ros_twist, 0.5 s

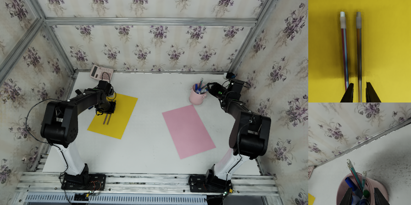R 496 -353 149, 86 27 -43, -3 -82 -57, 30. L 387 237 31, 23 -3 -97, -13 -99 0, 16. Camera -118 -30 868, 57 0 -82, 1 -100 1

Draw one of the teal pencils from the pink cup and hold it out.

right_twist: {linear: {x: 0.043, y: 0.009, z: -0.015}, angular: {x: -0.01, y: 0.00, z: -0.01}}
right_gripper: {position: 0.031}
left_twist: {linear: {x: 0.001, y: -0.001, z: 0.027}, angular: {x: 0.00, y: 0.00, z: 0.00}}
left_gripper: {position: 0.016}
